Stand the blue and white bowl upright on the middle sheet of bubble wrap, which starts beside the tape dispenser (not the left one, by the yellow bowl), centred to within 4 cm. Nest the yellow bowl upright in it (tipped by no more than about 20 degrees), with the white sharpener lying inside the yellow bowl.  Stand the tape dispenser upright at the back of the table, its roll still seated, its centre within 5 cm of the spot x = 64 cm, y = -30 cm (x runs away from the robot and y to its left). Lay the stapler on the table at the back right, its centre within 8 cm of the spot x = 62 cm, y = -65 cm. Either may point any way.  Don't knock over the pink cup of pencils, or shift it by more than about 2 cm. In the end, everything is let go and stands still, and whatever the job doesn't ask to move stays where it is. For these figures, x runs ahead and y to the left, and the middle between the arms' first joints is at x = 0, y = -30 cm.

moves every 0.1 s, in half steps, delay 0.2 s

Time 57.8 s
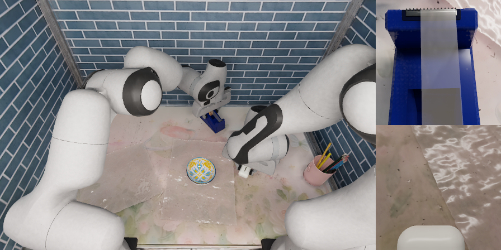C549 R554696357497598478412508547037e578550308 L527696436499600500416499446057e458591355

R432494511503480503500 L446510537e463516518
R434494509503478503500 L449514535e462520522
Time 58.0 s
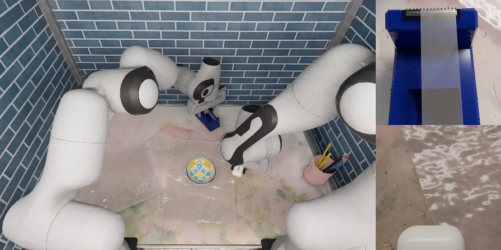C549 R547696358497598479409506540037e577551309 L521697440499600500415499447057e455592356

R435494507503476503500 L461526528
R434494509503476503500 L473536520499502498500
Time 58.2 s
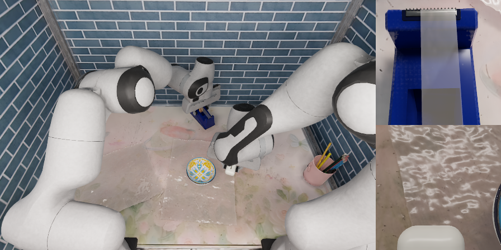C549 R540695359498598480406505533037e576552311 L515698443499600500415499447057e452593358

R434492509504478501500 L496538507
R434492509504480501500 L499532504
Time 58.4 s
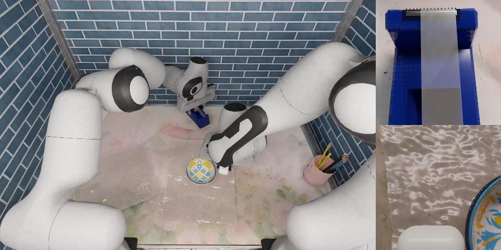C549 R533695360498598481403503524037e575552312 L510701446500600500415499447057e449596360

R434496509504478501500 L500512502
R434502509503476503500 Le486508505
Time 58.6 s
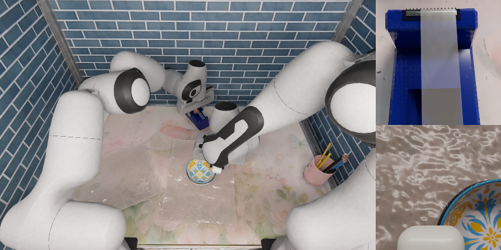C549 R526694361499598482401502516037e574553314 L510705447500600499415500447057e449598361

R445522508503480503500 L500498500501502502521e482508506
R457540506504484501500 L498500500500500500521
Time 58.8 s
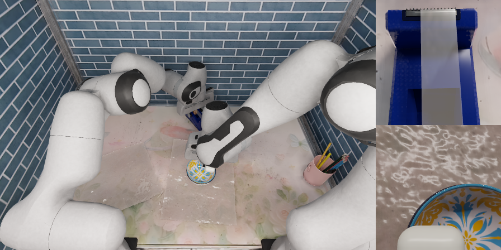C549 R519693362500599484400501507037e572554316 L510706447500600499415500448057e449599361

R480556506502492500500 L498502500500500500515
R493560504 L503506495
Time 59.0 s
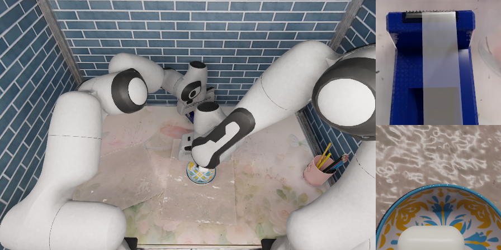C549 R514696362500599485400500500037e571557321 L510706447500600500415500448070e447600362

R501546504 L500480498
R500532502 L495450503
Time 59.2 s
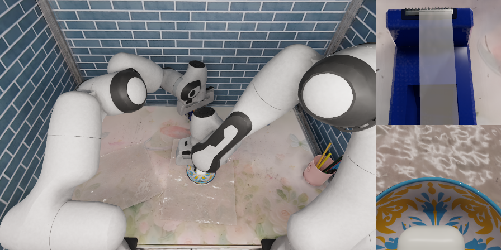C549 R512702362500599484400500498037e569560327 L510706447500600500415500448078e447600362

R496512501 L490426506e471466491
R496502501 L491426504e471468491
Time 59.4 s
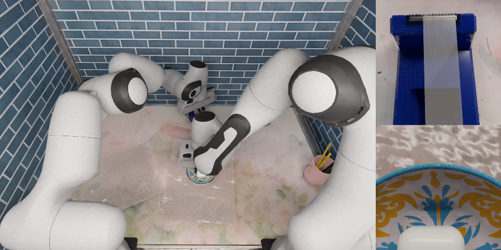C549 R513706362500599484400500498037e568563330 L511705447500600500415500448078e447600362

L491452504
R498500501502500500514 L488454509502500500500
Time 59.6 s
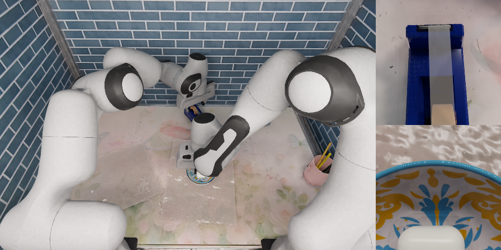C549 R513708362500599485400500498037e567564332 L510695448500600500415500448078e445595360

R498500501502500500512 L489444514504500501500
R500500500500500498509 L487456511
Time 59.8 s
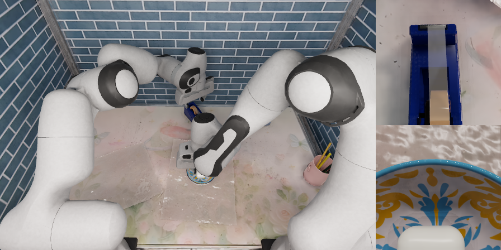C549 R512708362500599485400500498038e567564332 L509690449500600500415500448078e443593360

L493484503
L501510494e490510506
